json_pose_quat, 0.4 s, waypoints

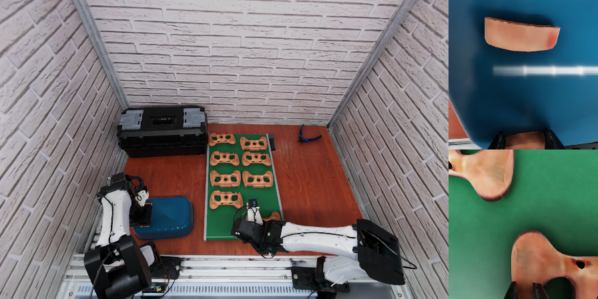R 158 -49 59, 51 10 -86, 19 -98 0, 13. L 131 360 81, -5 -10 -99, 13 -99 9, 30. Camera -110 72 900, 60 1 -80, 6 -100 4
{"right": {"position": [0.158, -0.049, 0.059], "rotation": [0.026, -0.959, -0.091, -0.268], "gripper": 0.013}, "left": {"position": [0.131, 0.360, 0.081], "rotation": [0.049, 0.997, 0.062, -0.027], "gripper": 0.030}}

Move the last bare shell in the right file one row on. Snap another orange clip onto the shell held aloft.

{"right": {"position": [0.139, -0.032, 0.134], "rotation": [0.035, -0.924, -0.296, -0.238], "gripper": 0.000}, "left": {"position": [0.141, 0.282, 0.163], "rotation": [0.084, 0.988, -0.129, -0.013], "gripper": 0.000}}
